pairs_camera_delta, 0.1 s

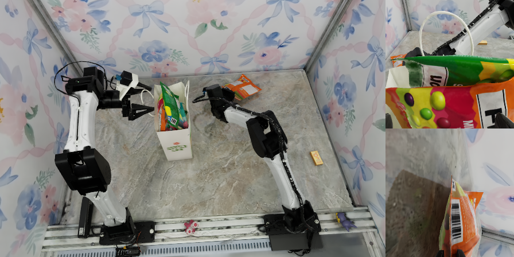R 183 -171 1158, 41 -49 77, 21 -77 -61, 12. L -147 -99 797, 95 -5 29, 19 85 -49, 83. Camera 970, -2 -49 -87

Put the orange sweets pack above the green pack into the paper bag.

R: position x=+21 y=-12 z=-51 rotation rx=+8.1 ry=-15.2 rz=+8.2 grip=-3 | L: position x=+0 y=+0 z=+0 rotation rx=+0.0 ry=+0.0 rz=+0.0 grip=-2
